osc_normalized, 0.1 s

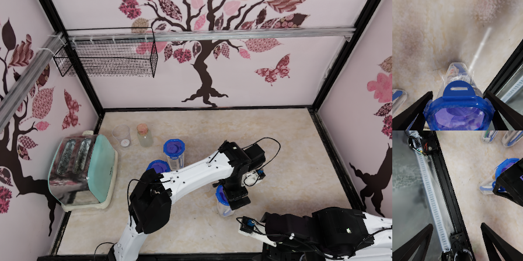R 35 -109 188, 14 47 -87, 95 -30 -1, 83. L 206 -58 126, 1 -6 -100, -94 -33 2, 92. Camera -125 51 882, 64 1 -77, -1 -100 -2

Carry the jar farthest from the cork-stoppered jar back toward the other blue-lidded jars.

[0.000, 0.000, 0.000, 0.000, 0.000, 0.000, -0.79, 0.001, 0.002, -0.004, 0.002, 0.007, 0.001, -1.00]
